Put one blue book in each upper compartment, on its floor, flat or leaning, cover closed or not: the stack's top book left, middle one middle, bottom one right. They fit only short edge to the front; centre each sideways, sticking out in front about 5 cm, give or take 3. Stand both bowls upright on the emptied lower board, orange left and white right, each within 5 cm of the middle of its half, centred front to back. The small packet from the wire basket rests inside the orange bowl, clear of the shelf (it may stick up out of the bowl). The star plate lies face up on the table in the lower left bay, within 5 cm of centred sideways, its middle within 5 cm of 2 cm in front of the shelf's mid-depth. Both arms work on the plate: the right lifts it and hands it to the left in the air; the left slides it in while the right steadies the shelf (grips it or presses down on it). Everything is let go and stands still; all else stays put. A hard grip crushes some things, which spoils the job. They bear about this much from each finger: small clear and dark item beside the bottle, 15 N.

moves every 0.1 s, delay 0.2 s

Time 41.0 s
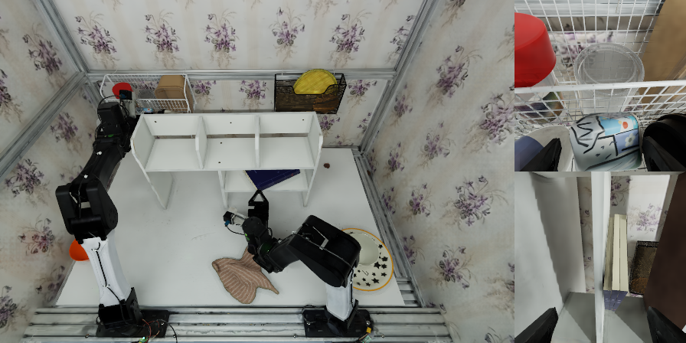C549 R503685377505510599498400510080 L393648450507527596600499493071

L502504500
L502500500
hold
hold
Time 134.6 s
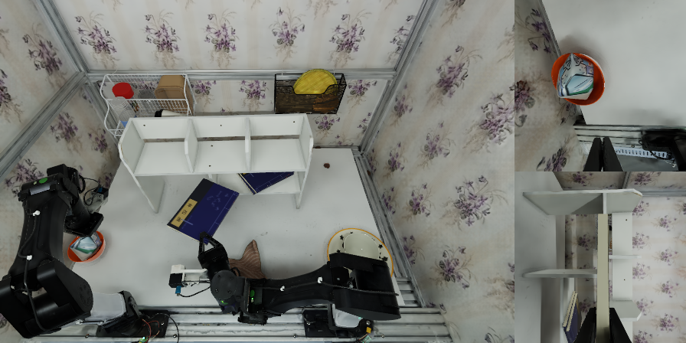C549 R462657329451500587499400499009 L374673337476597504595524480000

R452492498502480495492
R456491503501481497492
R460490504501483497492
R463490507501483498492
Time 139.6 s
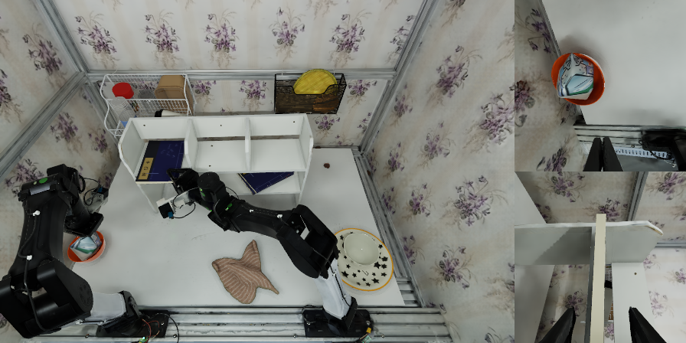C549 R433652377417502556498400501050 L374673337476597504595524480000

R500501500500500500506
hold
hold
hold
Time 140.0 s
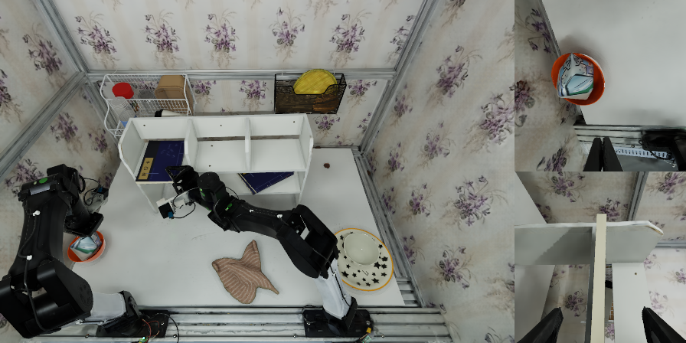C549 R433653377417502556498400501071 L374673337476597504595524480000

R513500492
R526498484501501501500
R534495479502501502500
R540481477504503505500
R542469477505504507500
R543474479505506506500
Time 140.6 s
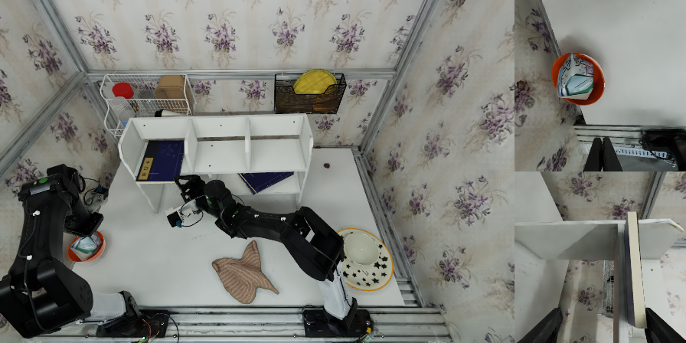C549 R438661373418509556492400505071 L374673337476597504595524480000

R544483486504511505500
R546491491503516504500
R542495495503518503500
R543496498503519504500
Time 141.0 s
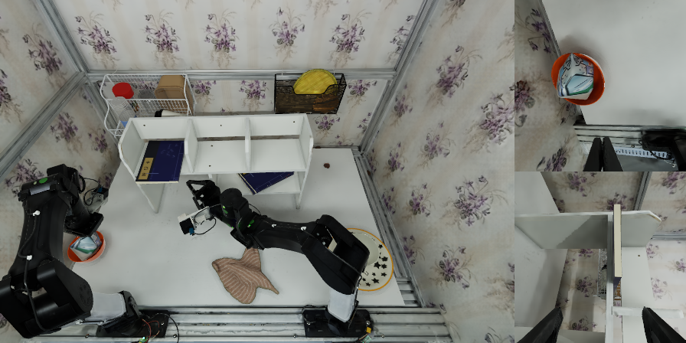C549 R452658367421506561495400503071 L374673337476597504595524480000

R544496500504520505500
R543497500504519505500
R543498500503519505500
R544498500503519506500
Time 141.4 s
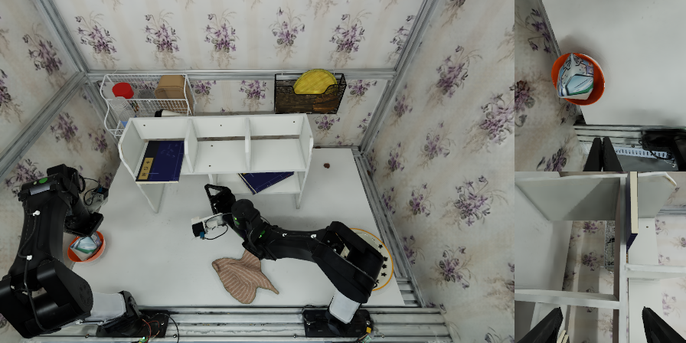C549 R465663367434508575493400504071 L374673337476597504595524480000

R542498500503518506500
R543501501503518506500
R544503502503518506500
R543502502503518506500
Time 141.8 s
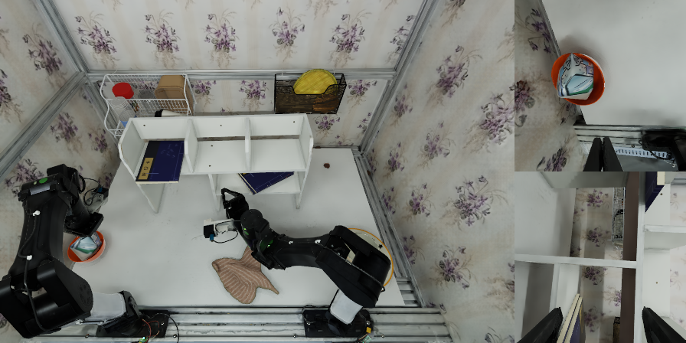C549 R476669367448508585492400505071 L374673337476597504595524480000

R543502503503518506500
R545503505503519506500
R543504506502518506500
R543509507501519505500
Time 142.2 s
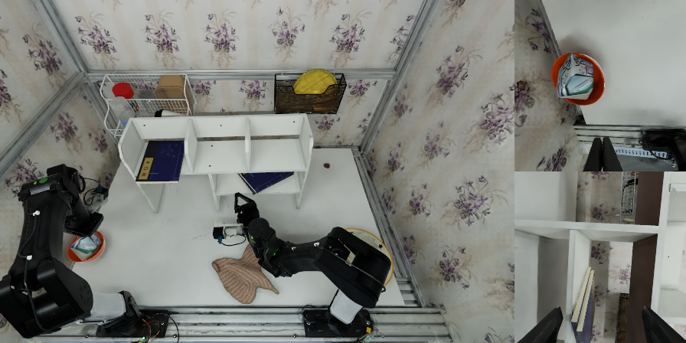C549 R487675368461508592493400506071 L374673337476597504595524480000

R542514509501520504500
R538516508500518503500
R535518514499518502500
R532516519499519502500
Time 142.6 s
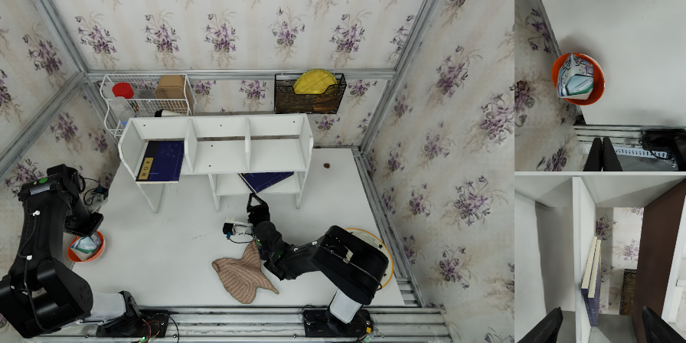C549 R498679370478508597494400507071 L374673337476597504595524480000

R522510528500514502500
R511502532501509503500
R502492530503504505500
R498491520503501505500
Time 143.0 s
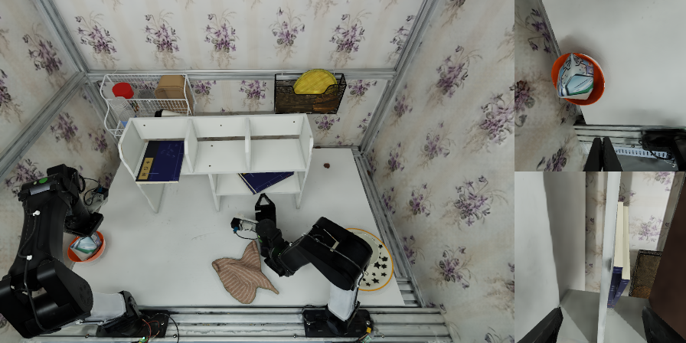C549 R507687376493512599492401511071 L374673337476597504595524480000

R496495514502499503500
R497498512501499503500
R497498513501499502500
R497498512502499502500
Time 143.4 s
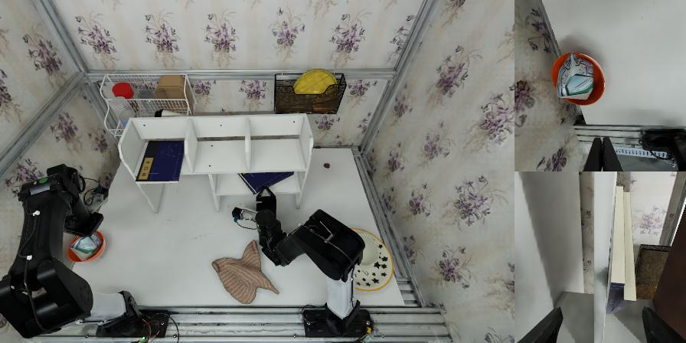C549 R508687385499511599495401510071 L374673337476597504595524480000

R497498510
R497499508
R497496508
R497495509502499502500
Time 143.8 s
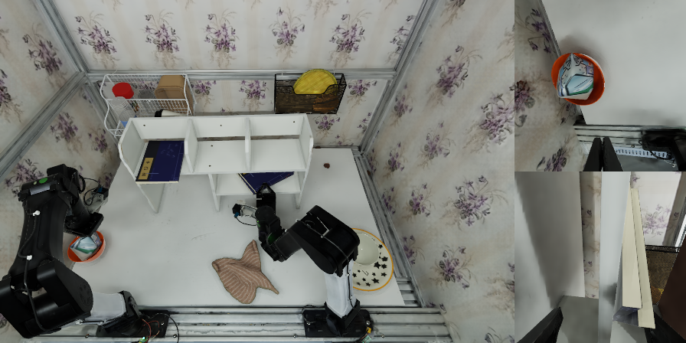C549 R508689388499511599495401511071 L374673337476597504595524480000

R497494507502499502500
R497494504
R497495501
R497496500
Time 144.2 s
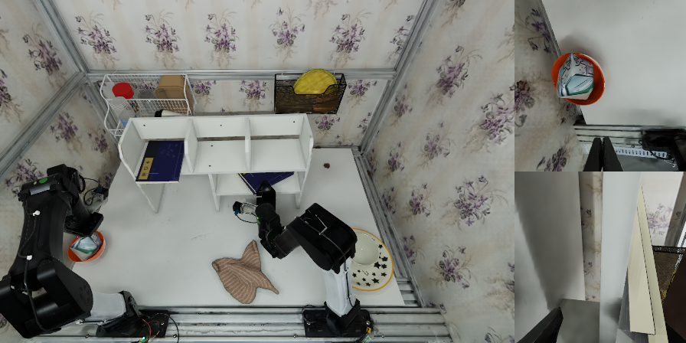C549 R508689391500511599496401511071 L374673337476597504595524480000

R497496500
R497496500
R498496500
R498496500
R499496500
R499497500
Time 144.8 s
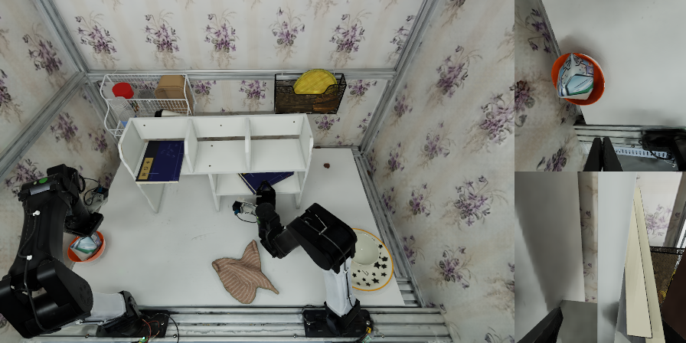C549 R508688391499510599496401510071 L374673337476597504595524480000

R499498500
hold
hold
hold
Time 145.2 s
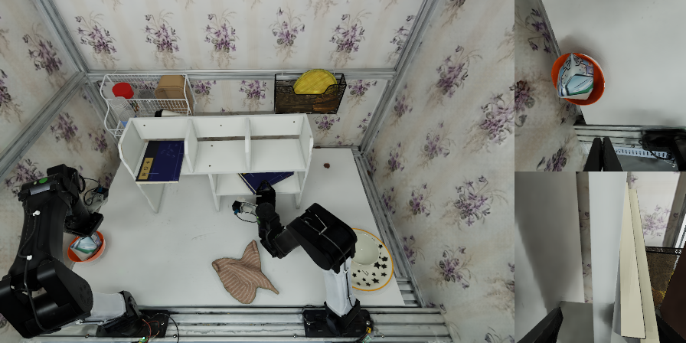C549 R508688391498510600497400510071 L374673337476597504595524480000

hold
R500515499
R500529500
R501541499
R502530499
R503529497495500496500
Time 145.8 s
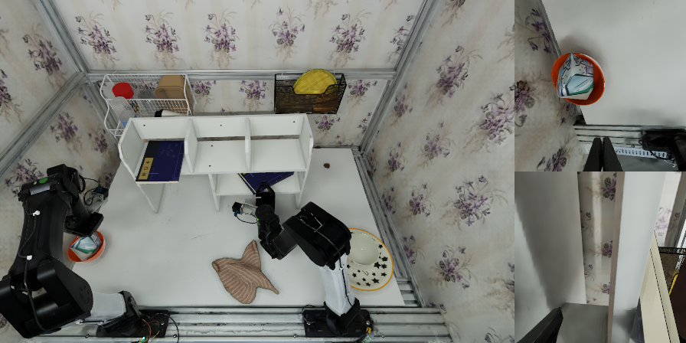C549 R507690392498507600499400507071 L374673337476597504595524480000

R503530496492500493500
R503530495491500492500
R504530489491500492500
R505530482491500492500
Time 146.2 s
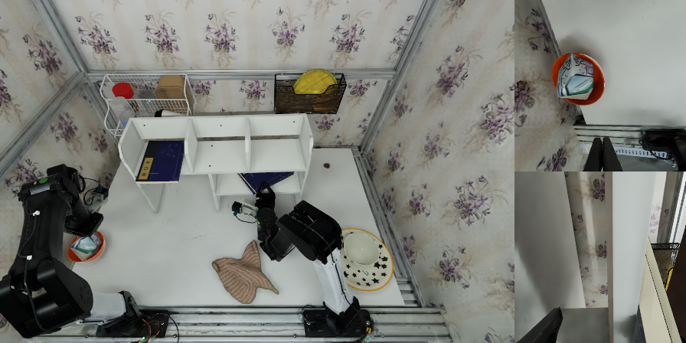C549 R507690392498501600504400501072 L374673337476597504595524480000

R507530476491500492500
R506530472491501492500
R506529470490501492500
R506529469490502492500
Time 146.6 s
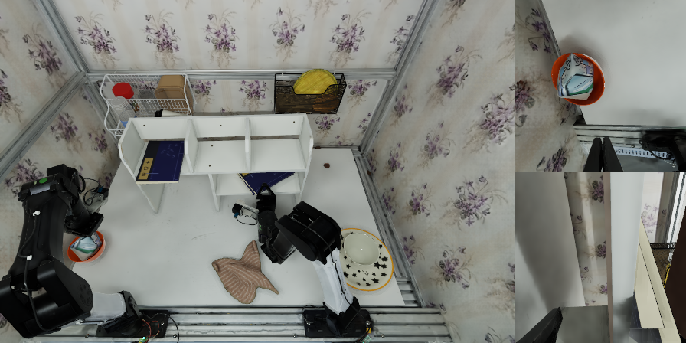C549 R507691390497500600504400500072 L374673337476597504595524480000

R507528469490501492500
R507528470490502492500
R507527478491502492500
R506524486491502492500
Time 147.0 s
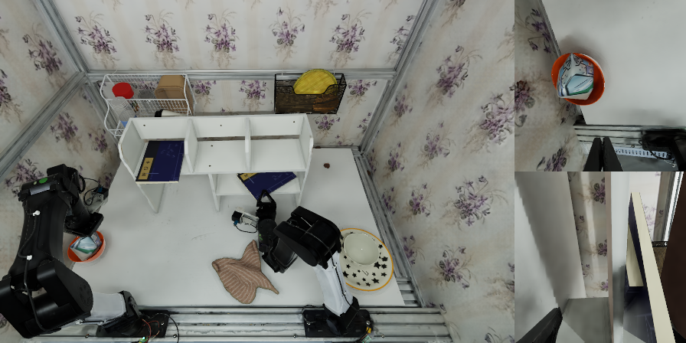C549 R507692382497501600504400501072 L374673337476597504595524480000

R506500495492501492500
R505478499492501492500
R498476498494503493500
R492481497497505496500
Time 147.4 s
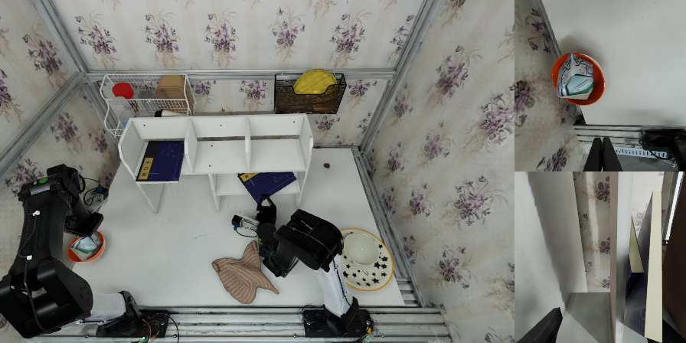C549 R508691380498504600502400504072 L374673337476597504595524480000

R489495497498506496500
R490500495499507496500
R495499497500507497500
R497497498501507498500
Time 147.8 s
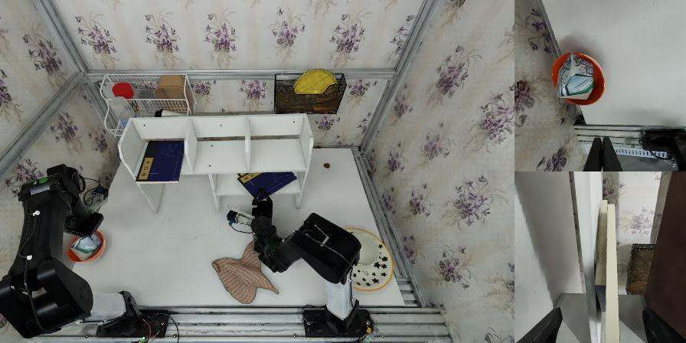C549 R504684379499505600499400505072 L374673337476597504595524480000

R498495498502507498500
R496494498502507499500
R495493498502506499500
R498493498502505499500
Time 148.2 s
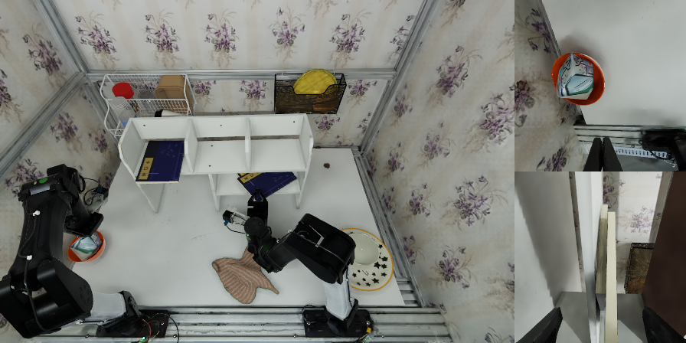C549 R502684379503505600498400505072 L374673337476597504595524480000

R501495498501504499500
R503498499501504499500
R502498499501503499500
R501498499
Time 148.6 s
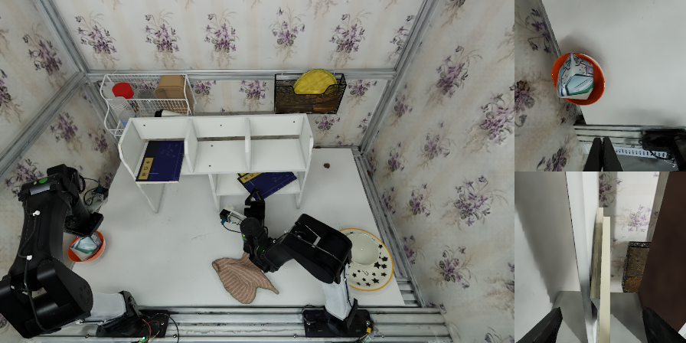C549 R500683378506503600498400503072 L374673337476597504595524480000

R500496499
R500495499
R500496499
R501498500
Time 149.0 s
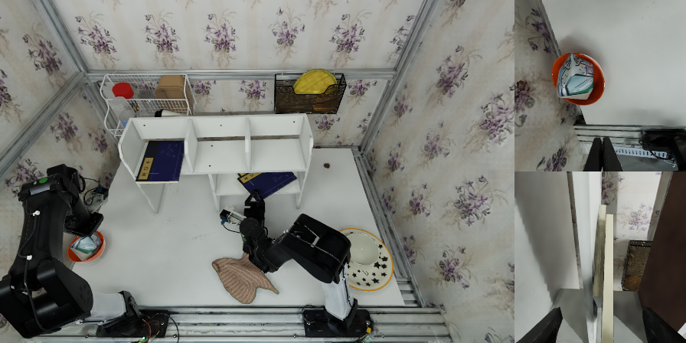C549 R500683378508503600496400504072 L374673337476597504595524480000

hold
hold
hold
hold
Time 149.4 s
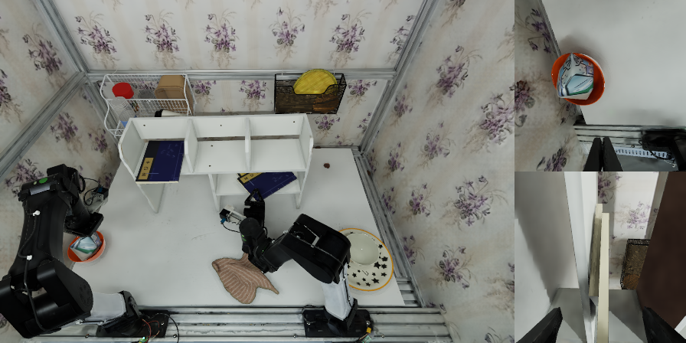C549 R500683378509502600497400503072 L374673337476597504595524480000

hold
R500500501499499500460
R500500502499498500460
R500500502499498500460
R499500501499498500467
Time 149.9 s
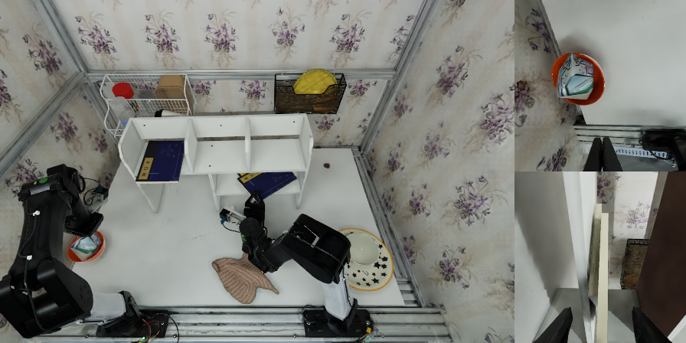C549 R500682378509502600497400503043 L374673337476597504595524480000

R499500500499498500477
R499500500499498500492
R499500500499498499492
R499501500499498499492
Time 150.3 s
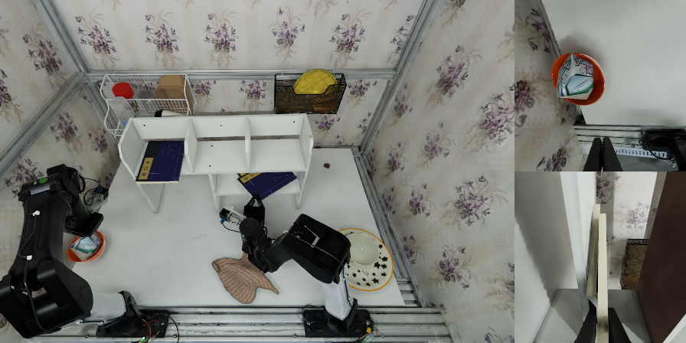C549 R500682378508502600498400502008 L374673337476597504595524480000

hold
hold
hold
hold
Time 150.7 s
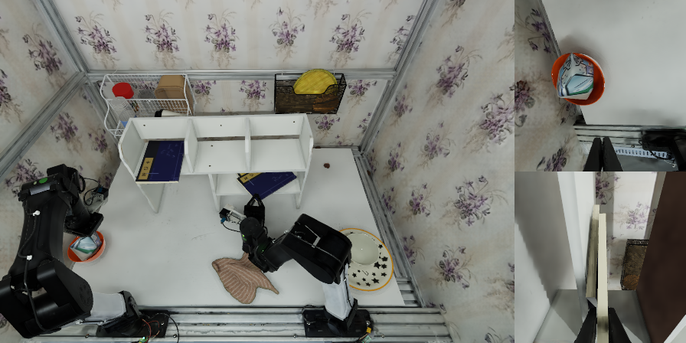C549 R500682378508502600498400502008 L374673337476597504595524480000

R500497497501500499492
R500493495503500499492
R500490492
R502487491
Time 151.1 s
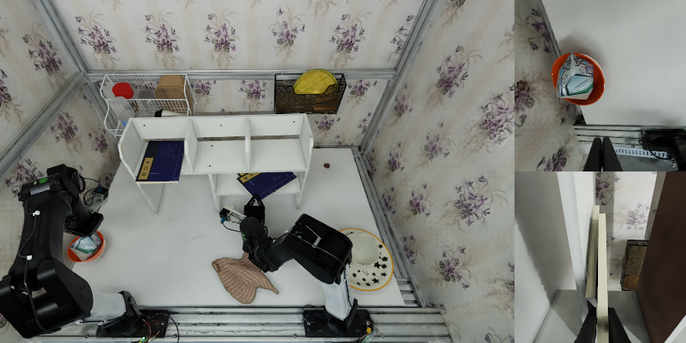C549 R500682378507502600498400503008 L374673337476597504595524480000

R502487492
R501488494502502501492
R502489497503502502492
R502490498503503503492
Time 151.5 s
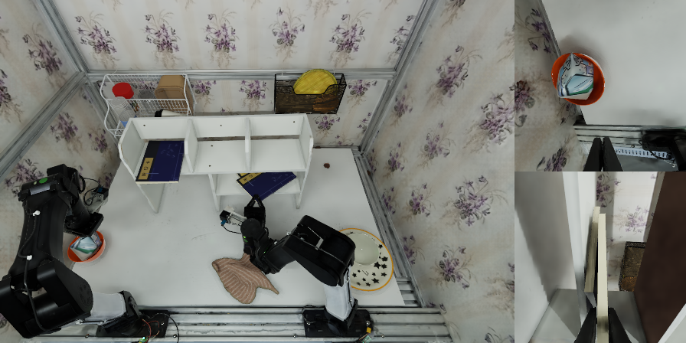C549 R500681377506503600495400503008 L374673337476597504595524480000

R502490498503503503492
R502490498503503503492
R502490498503502503492
R502490499503502503492
R503491500503502503492
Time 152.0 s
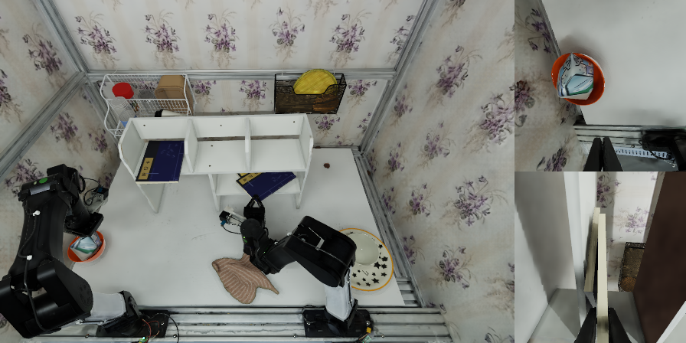C549 R500681376505503600495400503008 L374673337476597504595524480000

R504492500503502503492
R503494500502502503492
R502496500
hold
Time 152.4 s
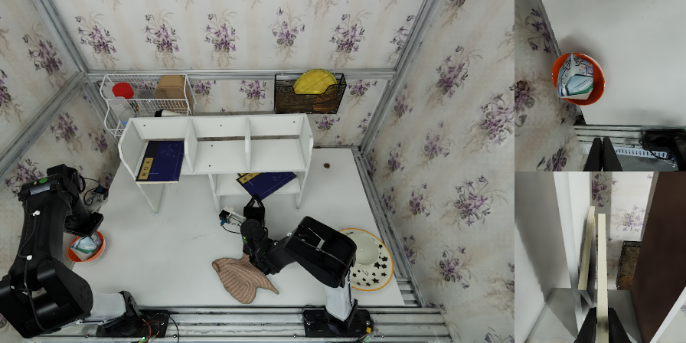C549 R500679376507501600495400501008 L374673337476597504595524480000

hold
hold
hold
hold
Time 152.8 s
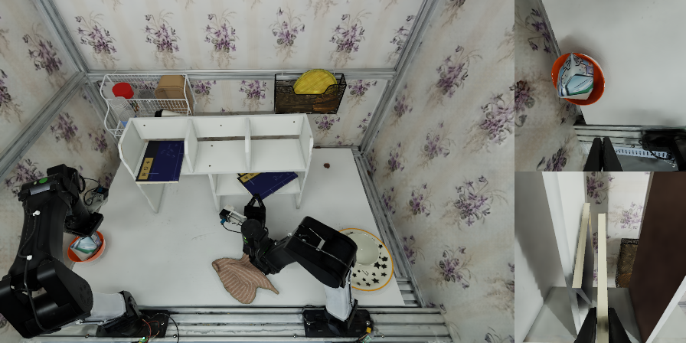C549 R501678376508500600497400500008 L374673337476597504595524480000

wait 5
R493498486499493499492
R488496472498487498492
R487496468497485497492
R486495465497483497492
R487498465497483496492
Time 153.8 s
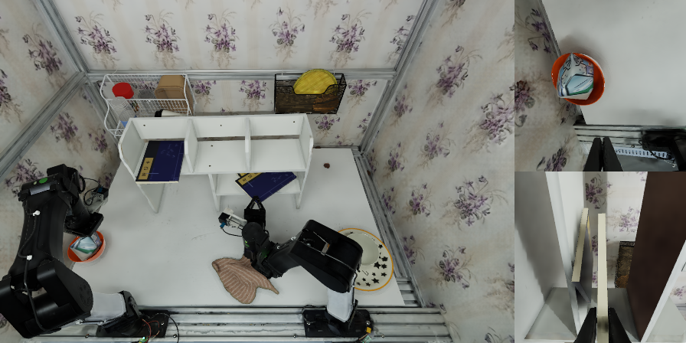C549 R500677373504500600497400500008 L374673337476597504595524480000

R488502464496484494492
R486501462496483495492
R486500461496482495492
R491504472497487495492
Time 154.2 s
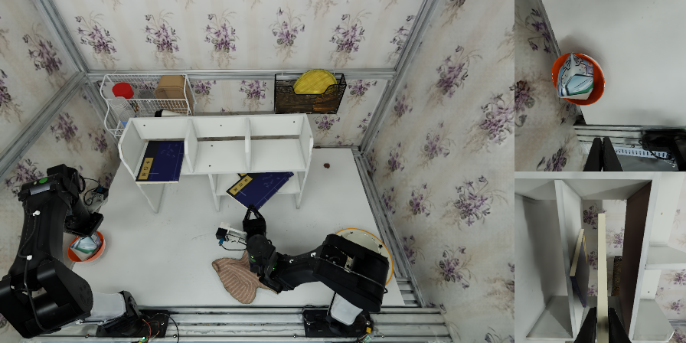C549 R496672359485501599497400500008 L374673337476597504595524480000

R490505472497487494492
R489506471497486494492
R487504464497483493492
R486499462498481495492
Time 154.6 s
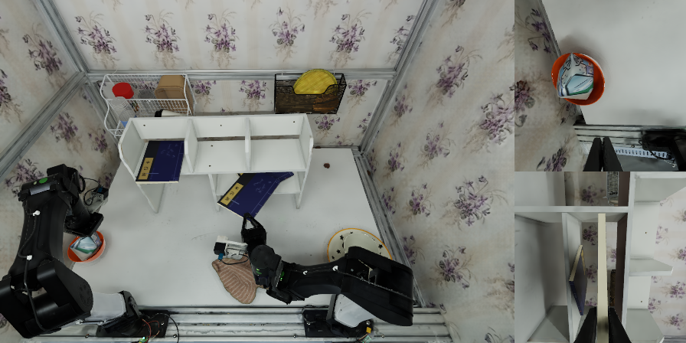C549 R492669349471502596497400501008 L374673337476597504595524480000

R485497464498481495492
R484499465498480494492
R483497469499480494492
R482494472500479494492
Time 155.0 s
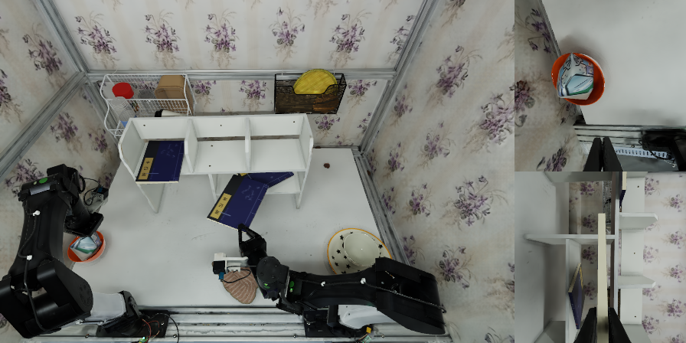C549 R488664338454502589498400501008 L374673337476597504595524480000

R481489481502480495492
R480483487503480496492
R480478496504482497492
R482473503505484499492
